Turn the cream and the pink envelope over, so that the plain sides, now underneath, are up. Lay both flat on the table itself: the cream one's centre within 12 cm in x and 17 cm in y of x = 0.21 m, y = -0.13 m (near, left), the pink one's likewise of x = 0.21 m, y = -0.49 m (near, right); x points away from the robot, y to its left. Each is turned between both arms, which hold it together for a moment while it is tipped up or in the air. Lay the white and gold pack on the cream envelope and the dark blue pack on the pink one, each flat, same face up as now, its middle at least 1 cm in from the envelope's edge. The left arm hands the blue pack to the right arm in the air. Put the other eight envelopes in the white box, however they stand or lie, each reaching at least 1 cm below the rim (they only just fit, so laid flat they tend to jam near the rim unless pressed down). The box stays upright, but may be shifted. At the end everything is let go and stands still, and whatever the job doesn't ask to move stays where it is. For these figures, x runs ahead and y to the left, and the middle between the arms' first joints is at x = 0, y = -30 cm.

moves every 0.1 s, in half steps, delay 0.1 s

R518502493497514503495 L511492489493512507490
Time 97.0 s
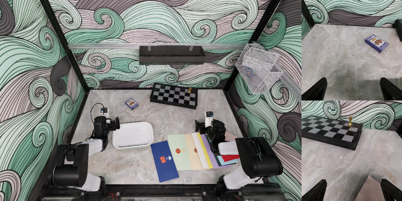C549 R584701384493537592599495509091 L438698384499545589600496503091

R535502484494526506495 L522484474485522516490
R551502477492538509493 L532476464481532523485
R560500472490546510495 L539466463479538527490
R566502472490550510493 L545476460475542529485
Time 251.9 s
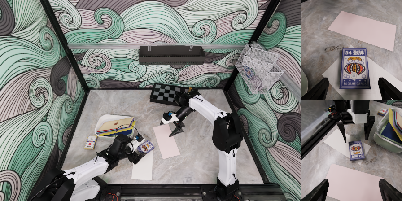C549 R521684354434563460449501586084 L487709339561565545560499420085

R500496500 L497504497
R499496499 L497504497
L499504496
L499504496
L499504496
L497504497
L499506496
L503518497
L507528496
L508534500
L510530501
L510516507
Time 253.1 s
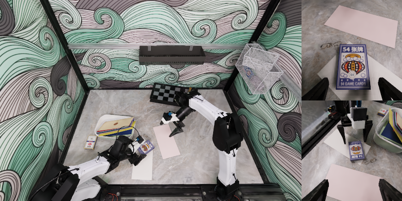C549 R521683354434563460449500586084 L488714338561567543559498420085

L506510508
L503510508
L502516507
L500520506
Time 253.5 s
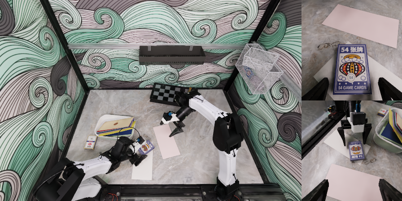C549 R521683354434564460449500586084 L489715339561566543559498419085

L500516506
L500508506
L500502506
L500504503
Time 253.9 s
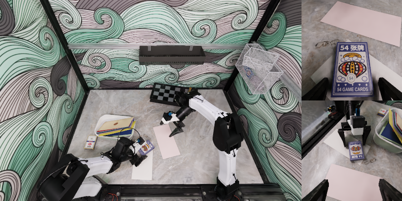C549 R521683354434564460449500586084 L489717339562565544559498419085

L499506501
L497508500
L497506500
L497504500
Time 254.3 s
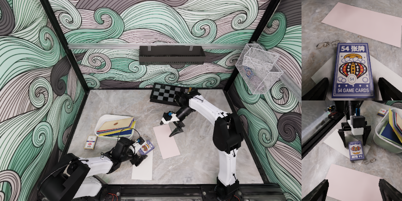C549 R521683354434564460449500586084 L489717339561566545560499420085

hold
hold
hold
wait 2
L500500500500500500463
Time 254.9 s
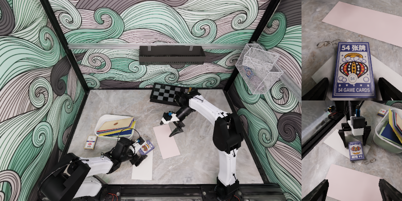C549 R521683354434563460449500586084 L489717339561566545560499420085

L500500500500500500463
L500500500500500500481
L501500499500500500489
L501500499500500500489
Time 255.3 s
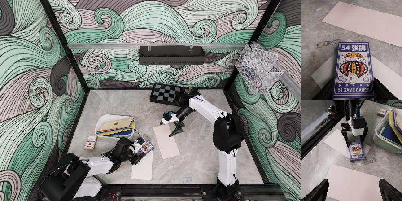C549 R521683354434563460449500586084 L489717339561566545560499420061

L500500500500500500489
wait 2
L506462500506504491490
L511424503511510486490
L538398509517514477490
L567384520521518470490
L587384528524518467490
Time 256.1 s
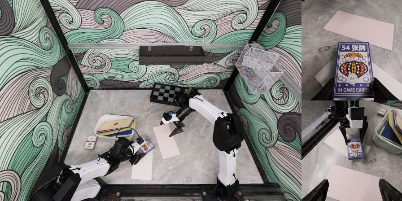C549 R521683354434563460449500586084 L490710339565561545558499419061

L597384530524518464490
L574404527521512470490
L550420526518508476490
L529432522517504480490
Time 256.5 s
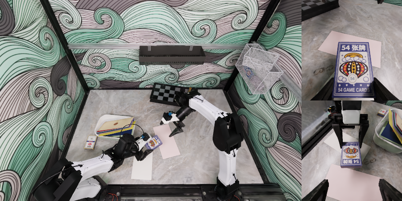C549 R521683354434563460449500586084 L500702341573553543552498415061

L523442519514504483490
L521444518513504484490
L521444518513504484490
L520450517513502487490
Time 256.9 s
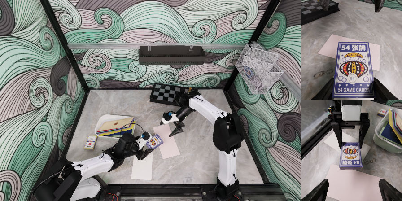C549 R521683354434563460449500586084 L502699342575550543551497414061

L511464511510502490490
L506480506506500494490
L501492501
L500496500
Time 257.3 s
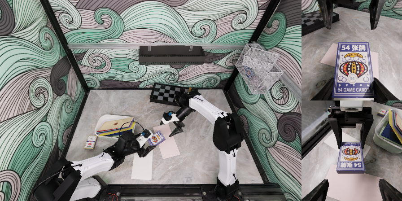C549 R521683354434563460449500586084 L504695343578545544550498414061

hold
hold
hold
hold
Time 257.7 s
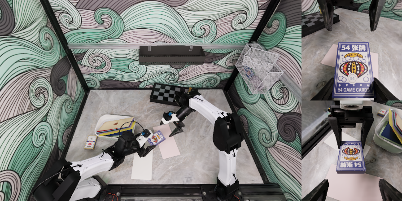C549 R521683354434563460449500586084 L504695343578544545550498414061

hold
R490512490497500503500
R481520482
R476524476497500506500
R474514483500500508500
R476504493506500508500
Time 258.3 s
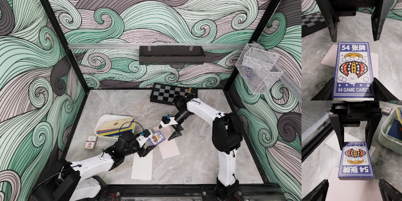C549 R519688350434562457448504585084 L504695343578544545550498414061

R480498500507502507500
R482496499506502506500
R483498497504502504500
R483498497504500504500
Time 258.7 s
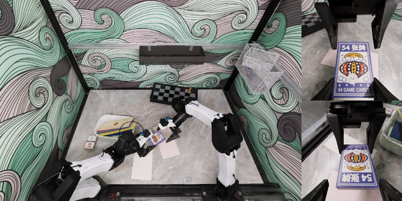C549 R516690349433560457448503585084 L504695343578544545550498414061

R483500497504500504500
R486496500504500504500
R492496503
R496492504
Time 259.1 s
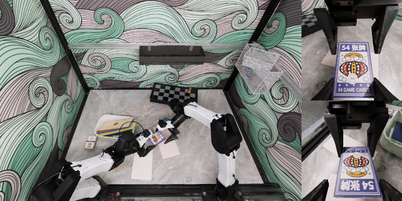C549 R514691348433560457448503585084 L504695343578544545551499414061

R497492503
R497492503
R497492503
R499492501
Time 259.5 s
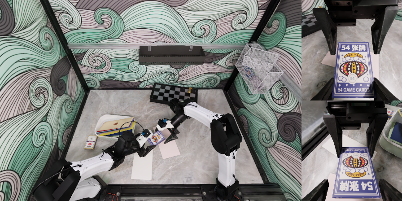C549 R514691348432560457448502585084 L504695343578544545551499414061

R499492501
R500494500
hold
hold
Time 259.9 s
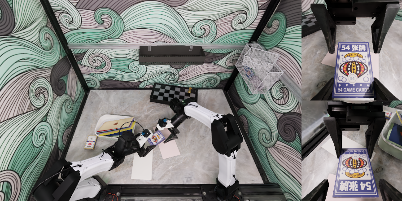C549 R514690348432560458448501585084 L504695343578544545551499414061

hold
hold
R500502500500500500464
R500502500500500500464
R500502500500500500481
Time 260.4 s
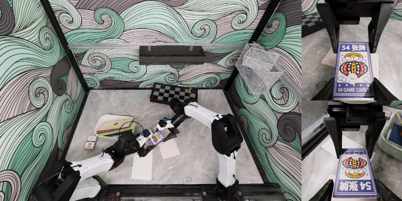C549 R514690348432560458448500585061 L504695343578544545550498414061

R501502499500500500489
R501502499499500499489
R501500499499500499489
hold
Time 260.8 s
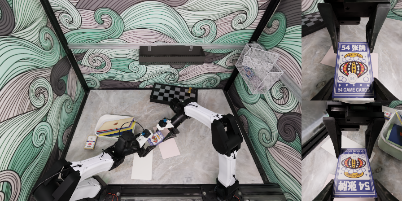C549 R514690348431560458448500586061 L504695343578544544550498414061

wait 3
L500500500500500500526
L500500500500500500526
L499502499500500500517
L499508496
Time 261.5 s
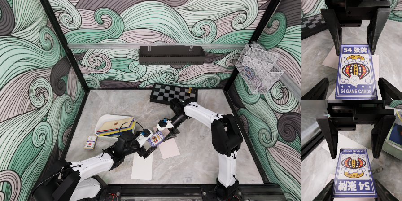C549 R514690348432560458448501586061 L504693344578542546551500414085

L497512494
R497500503 L497512494
R497500503 L471502483490492507500
R497500503 L446492470485486510500
R497500503 L426484459480480512500
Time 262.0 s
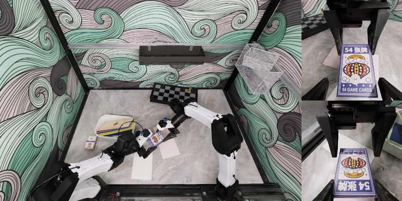C549 R514690348432560458448502585061 L502690342577542547553500415085

R497500503 L440506467480484512500
R497500503 L432538470472480517500
R497500503 L422554471468478522500
R497500503 L405554469466474523500
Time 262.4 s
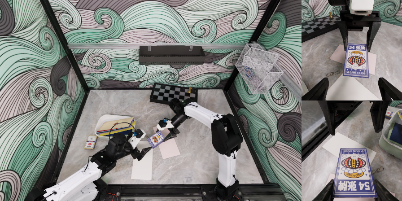C549 R514690348432560458448502586061 L492687338572547552560497420085

L429540473476482516500
R507510507501506504490 L429546470473484516500
R516520513500510508490 L423550470471482516500
R526530514497516511490 L409552467469480517500
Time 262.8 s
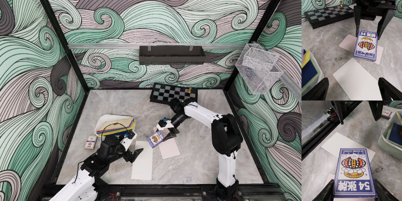C549 R514691348432560459449501586061 L482688336564552557569495428085

R523518511497514511490 L439538468476490513500
R520508517499514516490 L443536470476492513495
R516500518499514521490 L439534474475492512495
R520504514497518523490 L420530478475486512500
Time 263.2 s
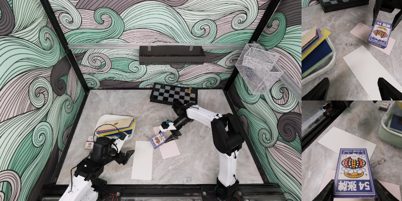C549 R518698350428559463455501589061 L468693335551562560579493440081

R516500510496514518490 L447518480482494507500
R514498511497514520490 L454518478482500507500
R513498515499514524490 L452520481480500506500
R523508514496518524490 L431522488479492507500
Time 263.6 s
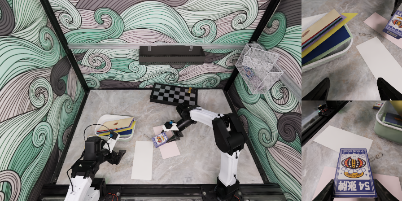C549 R521702352423555467461501592061 L455696335541569560586492450081

R517502511497514520490 L455518486485498504500
R514500514497514520490 L462516488486502503500
R513502515497514523490 L455514492486500503500
R521510512496516524490 L434516500483492506500
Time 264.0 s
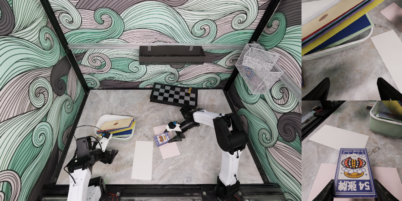C549 R524705354418550472468500595061 L444699335532575558591493459081

R519506510495514520490 L458512498486498503500
R517508511495514520490 L459510502489498503500
R516512513496514521490 L449512509487494504500
R523522511493516521490 L428512517485486507500
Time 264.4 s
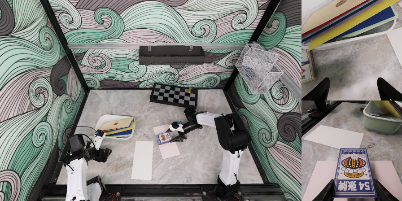C549 R528707357414546478475499597061 L435702336526580554594492466081

R517518508493512518490 L448510513489490506500
R510524504493508516490 L444510518489490509500
R506532500495502514490 L438510523487486510500
R507542496493502513490 L421512532485482510500
